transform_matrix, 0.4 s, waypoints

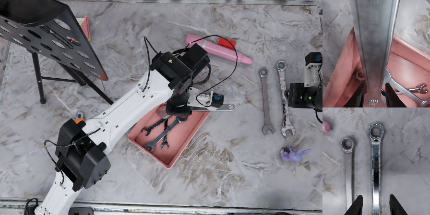R 387 -391 68, 41 0 -91, 0 -100 -1, 38. L 335 -58 57, -10 -23 -97, -99 12 7, 34. Camera 149 0 755, 26 2 -97, 3 -100 -1
right matrix: 0.912 -0.003 0.410 0.387 -0.005 -1.000 0.004 -0.391 0.410 -0.006 -0.912 0.068; gripper: 0.038
left matrix: -0.102 -0.990 -0.102 0.335 -0.965 0.123 -0.233 -0.058 0.244 0.075 -0.967 0.057; gripper: 0.034

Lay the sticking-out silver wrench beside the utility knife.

right matrix: 0.912 -0.001 0.409 0.387 -0.004 -1.000 0.006 -0.391 0.409 -0.007 -0.912 0.068
left matrix: -0.108 -0.991 -0.080 0.338 -0.969 0.123 -0.215 -0.058 0.222 0.054 -0.973 0.054
